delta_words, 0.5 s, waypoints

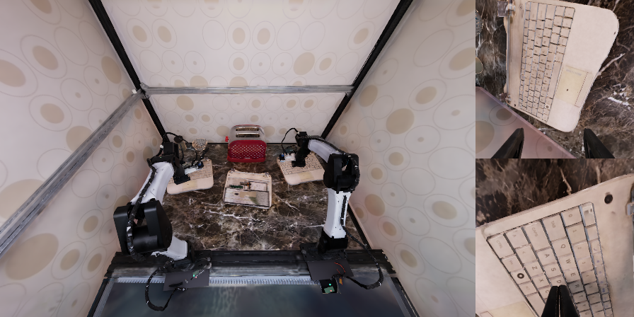R 361 746 561, -5 99 11, 11 -10 99, 0. L -281 643 421, -7 92 38, 36 38 -85, 60. Camera 799, 0 77 64, 100 0 0

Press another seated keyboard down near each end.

R left 45 up 3 near 6 tipaway 2 cw 1 tipleft 4 L right 0 tipaway 0 open 1
